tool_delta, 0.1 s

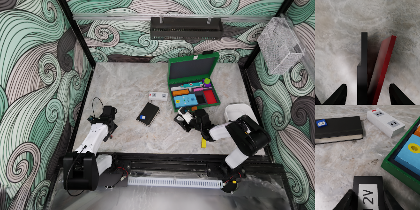R 128 924 441, -63 55 55, 64 -2 76, 44. L -307 912 353, -33 92 20, 51 0 86, 61. Camera 956, -1 86 51, 100 1 0

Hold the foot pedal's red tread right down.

R486497503501495501488 L496500512499499502499
